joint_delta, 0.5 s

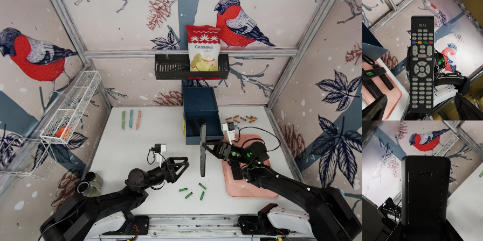R joints 29 69 29 57 -47 62, 235 -37 309, 22 96 19, 65 0 -76, 48. L joints -41 64 9 73 29 -62, 180 40 264, 32 -91 26, -64 -1 77, 90. Camera -116 53 880, 64 1 -77, 0 -100 -1

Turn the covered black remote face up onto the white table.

R500500500499500500482 L454564559497459513500
